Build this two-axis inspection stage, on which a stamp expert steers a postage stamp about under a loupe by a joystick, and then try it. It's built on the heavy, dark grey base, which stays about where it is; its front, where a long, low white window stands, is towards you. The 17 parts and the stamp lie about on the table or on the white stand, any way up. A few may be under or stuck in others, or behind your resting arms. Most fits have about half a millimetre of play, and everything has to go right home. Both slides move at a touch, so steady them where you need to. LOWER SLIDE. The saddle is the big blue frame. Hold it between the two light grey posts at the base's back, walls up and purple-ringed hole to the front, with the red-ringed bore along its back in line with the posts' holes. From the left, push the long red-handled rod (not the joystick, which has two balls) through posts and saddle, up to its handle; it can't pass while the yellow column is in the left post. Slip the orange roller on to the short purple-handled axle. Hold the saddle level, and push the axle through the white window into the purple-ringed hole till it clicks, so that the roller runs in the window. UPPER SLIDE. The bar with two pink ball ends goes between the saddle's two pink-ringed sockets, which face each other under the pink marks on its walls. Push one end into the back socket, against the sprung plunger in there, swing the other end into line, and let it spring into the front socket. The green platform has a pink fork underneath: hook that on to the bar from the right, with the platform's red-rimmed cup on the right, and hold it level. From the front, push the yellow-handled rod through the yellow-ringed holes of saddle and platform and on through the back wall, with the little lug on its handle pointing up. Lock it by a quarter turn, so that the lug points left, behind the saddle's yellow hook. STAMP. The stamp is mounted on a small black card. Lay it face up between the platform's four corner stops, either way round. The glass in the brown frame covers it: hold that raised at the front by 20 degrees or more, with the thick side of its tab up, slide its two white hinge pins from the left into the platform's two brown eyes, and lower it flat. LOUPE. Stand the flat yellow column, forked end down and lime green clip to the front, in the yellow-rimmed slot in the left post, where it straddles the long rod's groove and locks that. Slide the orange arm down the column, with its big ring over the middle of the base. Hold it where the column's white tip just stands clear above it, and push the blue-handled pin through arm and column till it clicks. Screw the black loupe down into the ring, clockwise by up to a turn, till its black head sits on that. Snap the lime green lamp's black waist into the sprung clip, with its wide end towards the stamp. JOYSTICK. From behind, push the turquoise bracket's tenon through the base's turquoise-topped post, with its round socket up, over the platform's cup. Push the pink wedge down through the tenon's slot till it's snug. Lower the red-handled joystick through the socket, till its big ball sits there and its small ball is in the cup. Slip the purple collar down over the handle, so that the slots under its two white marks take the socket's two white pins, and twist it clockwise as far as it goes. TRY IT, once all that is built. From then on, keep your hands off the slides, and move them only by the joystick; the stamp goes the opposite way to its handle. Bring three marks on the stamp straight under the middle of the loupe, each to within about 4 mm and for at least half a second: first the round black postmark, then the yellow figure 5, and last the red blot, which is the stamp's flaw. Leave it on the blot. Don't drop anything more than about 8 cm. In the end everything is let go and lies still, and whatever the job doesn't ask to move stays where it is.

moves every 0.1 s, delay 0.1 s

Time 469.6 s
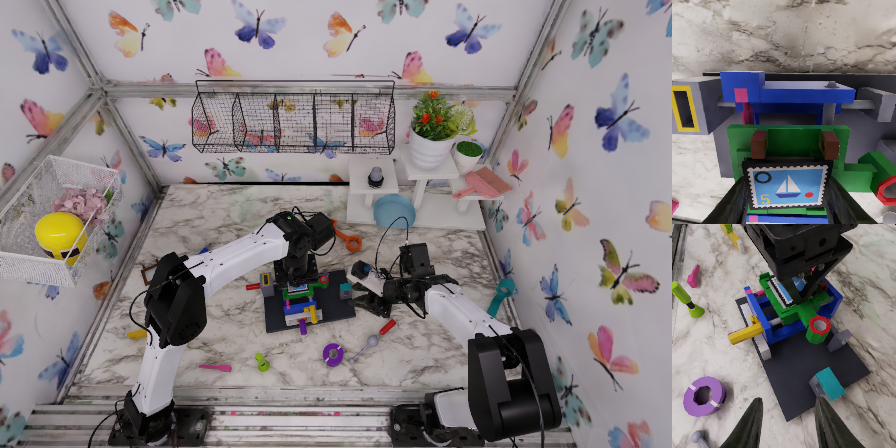C550 R513689348421558521526500597037 L478695359493599511598505521055

L517518504
L517517504
L518518504
L518518504
L518518504
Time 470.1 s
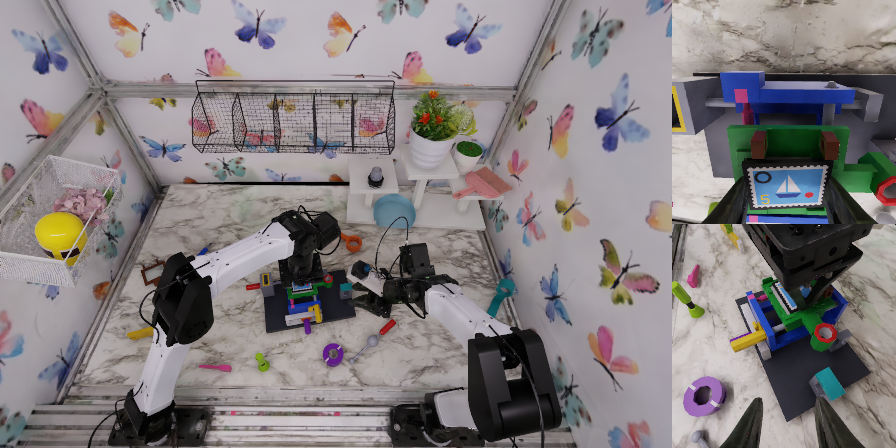C550 R513689348421558521526500597037 L481695360493599511598505521055

L517518504
L517518504
L514518503
L512520502
L511520502
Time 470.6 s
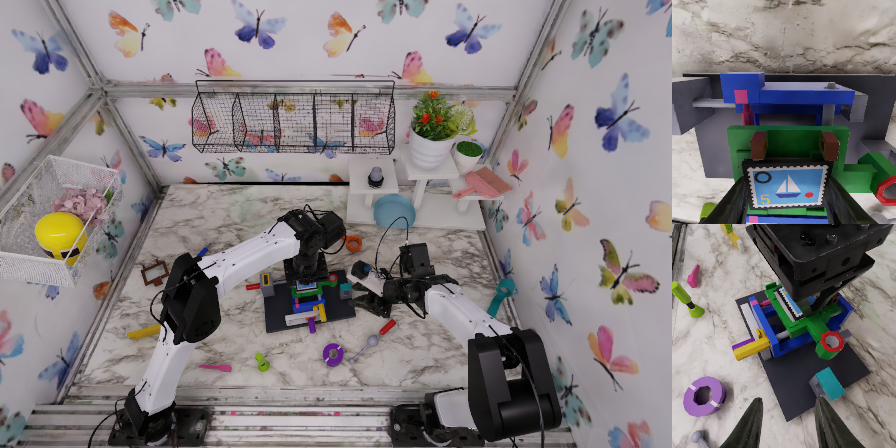C550 R513689348421558521526500597037 L484695360493599511598505521055

L510520502
L500500500500500500500
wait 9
L500501501500500498500
L500504502500500496500
L500504501500500494500
L501505501499501493500
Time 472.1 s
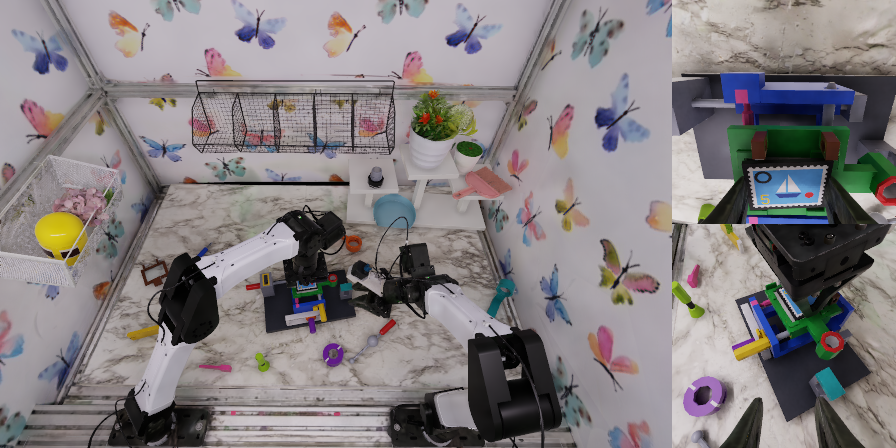C550 R513689348421558521526500597037 L483695360494599512598503521055

L503505500498501494500
L504504500498501496500
L504504496497502497500
L505504493497502498500
L505504492497502498500
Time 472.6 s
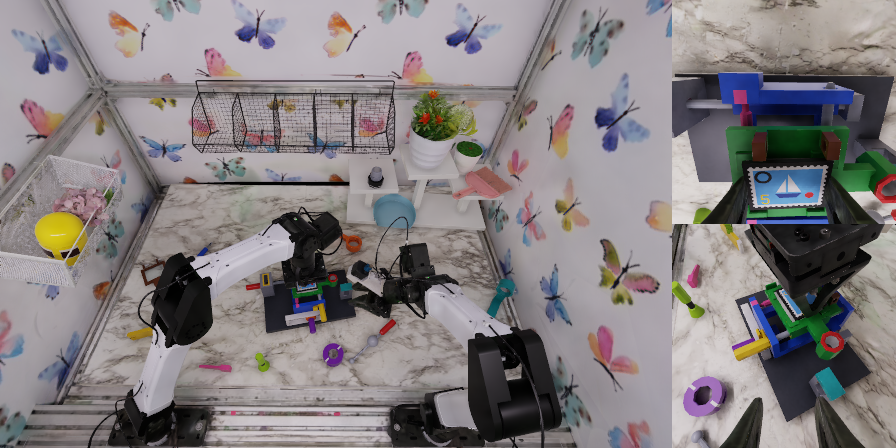C550 R513689348421558521526500597037 L483696360498599513598499521055

L504504491497501498500
L504504490497501498500
L504504488497502499500
L506504486497502499500
L506504485497502499500
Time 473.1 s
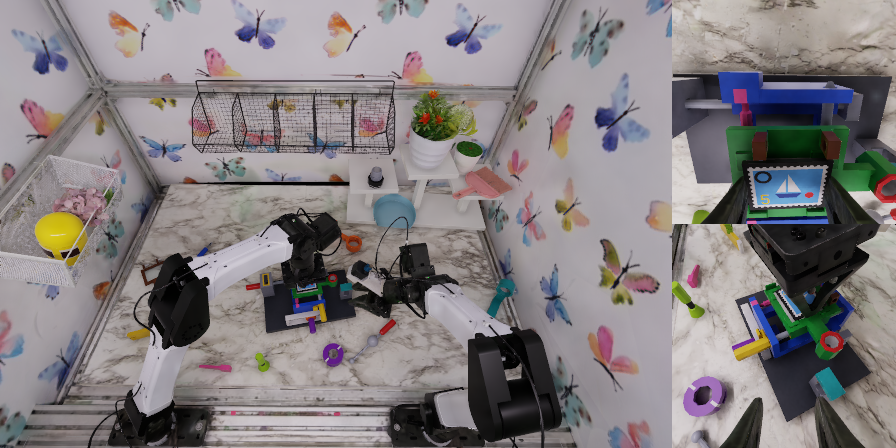C550 R513689348421558521526500597037 L483696360499599514598498521055

L506504485496501499500
L505503485496501499500
L505504485496501499500
L505504484496501499500
L506504484496501499500
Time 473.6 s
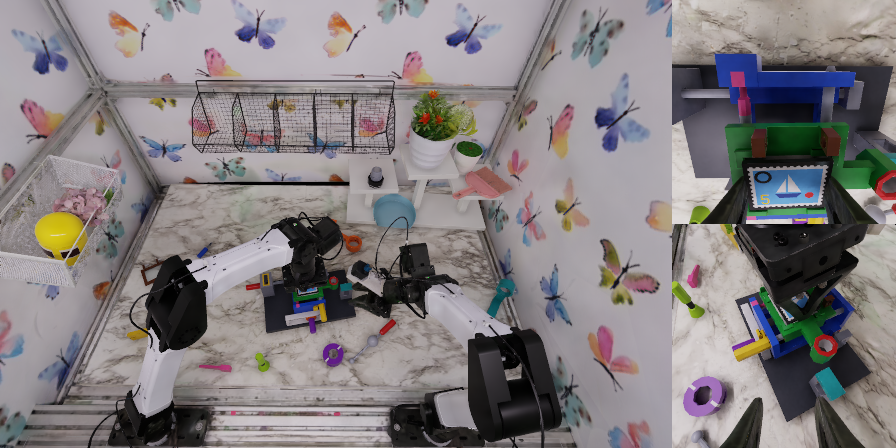C550 R513689348421558521526500597037 L484696357499599514598498520055

L505504485496501499500
L504504487496501499500
L504504489496501499500
L504504491497500499500
L503503492497500499500
